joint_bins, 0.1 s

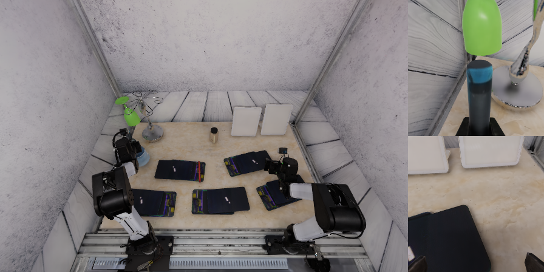R joints -1 89 24 36 4 2, 386 -325 81, 88 -8 -46, -9 -100 0, 91. L joints 19 101 51 31 1 0, 473 469 158, 90 30 -32, 31 -95 0, 15. Camera -125 54 891, 65 1 -76, 0 -100 -1

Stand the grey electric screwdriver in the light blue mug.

128 128 128 128 128 128 255 128 130 127 131 128 128 0
